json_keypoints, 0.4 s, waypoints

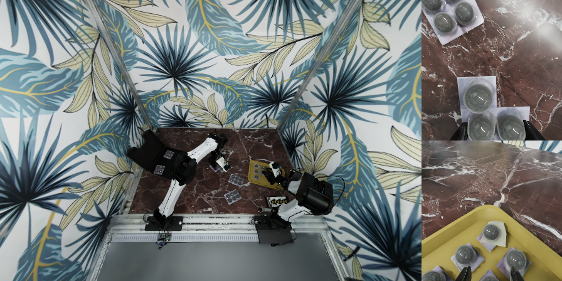R 302 -334 52, 75 51 -42, 57 -82 0, 34. L 322 -2 80, -22 -15 -97, -63 77 3, 50. Camera -103 63 900, 62 -2 -78, -1 -100 2
{"right": {"points": [212.6, -395.8, 102.7, 287.0, -311.8, 52.4, 317.8, -356.6, 52.4]}, "left": {"points": [347.9, 15.8, 196.2, 300.1, 25.2, 81.2, 344.1, -28.5, 79.4]}}

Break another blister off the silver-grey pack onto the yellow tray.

{"right": {"points": [248.2, -302.6, 110.0, 275.2, -187.1, 77.6, 323.0, -211.5, 74.8]}, "left": {"points": [348.3, 15.5, 196.1, 301.3, 23.8, 81.1, 343.5, -27.6, 79.4]}}
